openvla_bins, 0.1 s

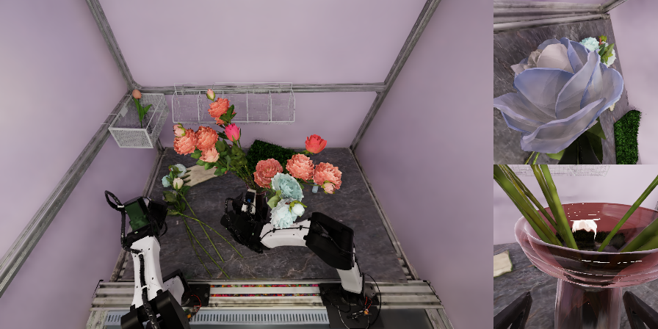R 26 137 847, 24 -66 71, 97 19 -15, 93. L -341 174 817, -11 -16 98, 32 -94 -12, 1. Camera 878, -1 -65 -76

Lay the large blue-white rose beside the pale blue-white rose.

128 134 123 123 124 124 255 128 134 133 120 130 127 0
